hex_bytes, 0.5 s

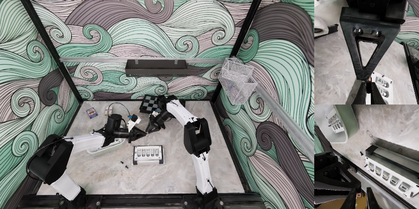R -45 695 453, -65 69 -32, 74 67 -7, 16. L -71 699 435, 93 34 16, 29 -37 -88, 8. Camera 854, 1 72 69, 100 -1 0

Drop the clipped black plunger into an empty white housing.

7F47FC80F7F781080BD007FE7F57FB800800800FFF
